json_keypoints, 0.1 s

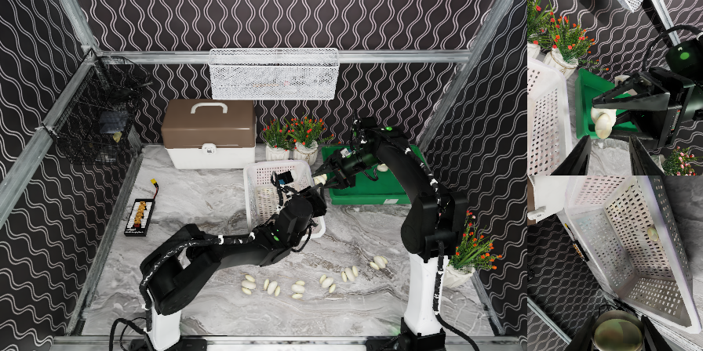R 425 -108 189, 0 76 -65, -41 -60 -69, 42. L 379 -86 206, 88 -45 -14, -23 -67 70, 37. Camera -124 56 884, 63 0 -78, 0 -100 0
{"right": {"points": [424.7, -198.5, 267.1, 437.6, -89.2, 210.0, 412.1, -126.2, 167.2]}, "left": {"points": [273.1, -32.2, 222.8, 372.5, -105.1, 226.2, 385.7, -66.5, 186.0]}}

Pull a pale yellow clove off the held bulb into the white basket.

{"right": {"points": [424.7, -198.5, 267.1, 436.1, -91.3, 207.6, 413.5, -124.1, 169.6]}, "left": {"points": [294.2, -40.4, 212.7, 392.3, -115.3, 214.1, 405.9, -75.7, 173.8]}}
